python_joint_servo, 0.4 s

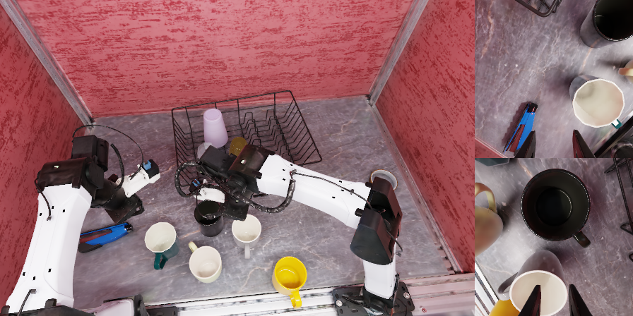R joints 55 113 104 -71 -3 -17, 232 40 155, 7 16 -98, 95 -32 2, 27. L joints 3 74 73 -77 12 54, 245 281 204, 20 -20 -96, -79 -61 -4, 36. Camera -82 43 854, 56 -4 -83, -9 -100 -2
right.servo_j([0.959, 1.970, 1.812, -1.234, -0.049, -0.290])
right.gripper.move(0.027)
left.servo_j([0.056, 1.295, 1.281, -1.347, 0.211, 0.942])
left.gripper.move(0.036)

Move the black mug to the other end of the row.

right.servo_j([1.018, 2.250, 2.246, -1.440, -0.139, -0.863])
right.gripper.move(0.036)
